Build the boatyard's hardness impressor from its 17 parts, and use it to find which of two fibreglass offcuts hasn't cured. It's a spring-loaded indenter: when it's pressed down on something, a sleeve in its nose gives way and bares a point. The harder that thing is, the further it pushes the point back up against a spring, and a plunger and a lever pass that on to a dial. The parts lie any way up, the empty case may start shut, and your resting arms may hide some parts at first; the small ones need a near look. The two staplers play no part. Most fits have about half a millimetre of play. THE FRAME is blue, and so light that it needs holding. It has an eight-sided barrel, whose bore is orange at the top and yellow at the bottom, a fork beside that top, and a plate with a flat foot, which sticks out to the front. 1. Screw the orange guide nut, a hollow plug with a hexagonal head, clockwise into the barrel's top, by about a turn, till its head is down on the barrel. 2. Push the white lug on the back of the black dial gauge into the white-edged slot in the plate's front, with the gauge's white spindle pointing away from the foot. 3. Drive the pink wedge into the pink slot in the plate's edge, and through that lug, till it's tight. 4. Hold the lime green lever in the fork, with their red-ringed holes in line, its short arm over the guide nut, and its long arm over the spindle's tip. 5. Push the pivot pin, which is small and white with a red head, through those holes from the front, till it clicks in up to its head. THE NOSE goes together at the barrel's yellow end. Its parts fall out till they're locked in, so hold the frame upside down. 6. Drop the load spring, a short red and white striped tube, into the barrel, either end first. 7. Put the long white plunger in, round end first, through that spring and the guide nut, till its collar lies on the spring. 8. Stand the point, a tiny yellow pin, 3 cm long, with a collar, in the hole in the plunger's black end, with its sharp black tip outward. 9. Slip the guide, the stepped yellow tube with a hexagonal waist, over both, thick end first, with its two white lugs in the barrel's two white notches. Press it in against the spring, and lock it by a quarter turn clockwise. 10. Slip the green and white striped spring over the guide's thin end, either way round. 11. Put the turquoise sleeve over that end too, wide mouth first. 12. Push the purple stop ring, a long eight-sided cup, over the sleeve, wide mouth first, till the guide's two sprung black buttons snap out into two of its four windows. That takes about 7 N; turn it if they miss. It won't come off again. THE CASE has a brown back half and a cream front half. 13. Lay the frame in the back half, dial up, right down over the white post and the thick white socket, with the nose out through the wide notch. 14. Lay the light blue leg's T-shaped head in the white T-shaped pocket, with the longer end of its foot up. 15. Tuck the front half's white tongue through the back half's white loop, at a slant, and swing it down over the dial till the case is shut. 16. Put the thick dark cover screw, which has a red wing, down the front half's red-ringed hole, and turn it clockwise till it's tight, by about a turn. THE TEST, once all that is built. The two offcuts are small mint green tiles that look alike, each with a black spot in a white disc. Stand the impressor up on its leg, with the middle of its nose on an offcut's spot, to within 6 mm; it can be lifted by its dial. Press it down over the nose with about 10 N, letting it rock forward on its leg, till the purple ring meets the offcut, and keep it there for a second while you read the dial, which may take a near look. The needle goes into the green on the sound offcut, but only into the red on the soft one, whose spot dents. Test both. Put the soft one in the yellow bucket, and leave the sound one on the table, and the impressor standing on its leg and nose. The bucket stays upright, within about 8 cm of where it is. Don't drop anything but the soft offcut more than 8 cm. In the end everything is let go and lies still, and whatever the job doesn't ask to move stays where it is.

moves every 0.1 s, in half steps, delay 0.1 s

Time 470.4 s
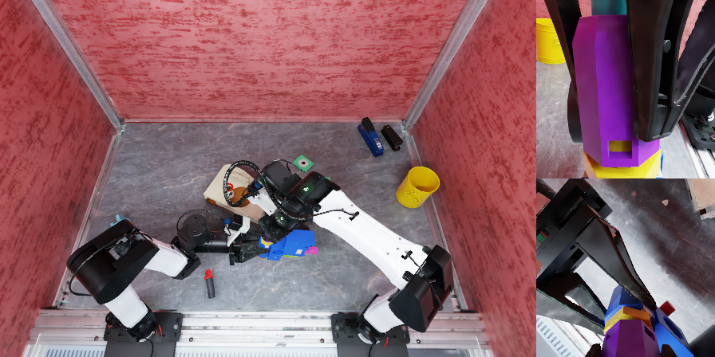C560 R504688317465594500569526568031 L504700315600506500501481402036

R514540477486498487490 L506432513527496480490
R514540477485498485490 L507430510527498480490
R514540477485498485490 L507430510527498480490
R512538478485498485490 L505428511527498480490
